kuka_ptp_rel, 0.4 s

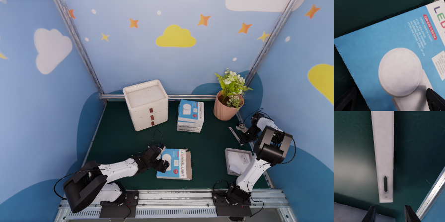R joints -29 116 85 -59 1 -45, 327 -489 43, 0 -1 -100, 28 -96 1, 37. L joints -47 74 25 -4 5 -22, 191 79 37, 35 -49 -80, -51 -82 27, 93. Camera -127 59 897, 65 -1 -76, 0 -100 1

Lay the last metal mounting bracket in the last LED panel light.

R: PTP_REL {A1 -0.01, A2 0.77, A3 -1.33, A4 2.07, A5 0.01, A6 -0.02}
R: GRIP(37.7)
L: GRIP(92.8)
